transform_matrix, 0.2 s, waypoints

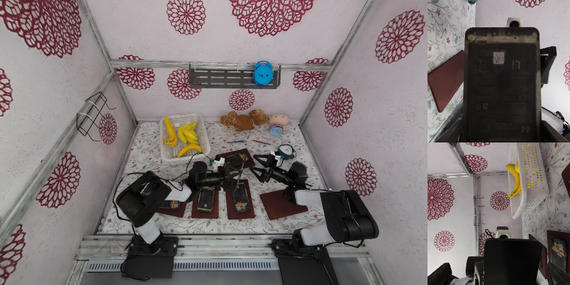R 312 -130 188, 49 87 -3, -5 -1 -100, 91. L 246 -46 178, 16 -98 -7, 8 -6 99, 73. Camera -135 67 876, 64 -1 -77, 1 -100 2
right matrix: 0.872 -0.050 0.487 0.312 -0.488 -0.006 0.873 -0.130 -0.041 -0.999 -0.029 0.188; gripper: 0.091
left matrix: 0.984 0.085 0.157 0.246 0.163 -0.059 -0.985 -0.046 -0.074 0.995 -0.071 0.178; gripper: 0.073

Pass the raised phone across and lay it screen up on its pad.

right matrix: 0.873 -0.025 0.488 0.312 -0.488 -0.006 0.873 -0.129 -0.019 -1.000 -0.018 0.192; gripper: 0.092
left matrix: 0.985 0.025 0.169 0.250 0.170 -0.017 -0.985 -0.048 -0.022 1.000 -0.021 0.193; gripper: 0.032
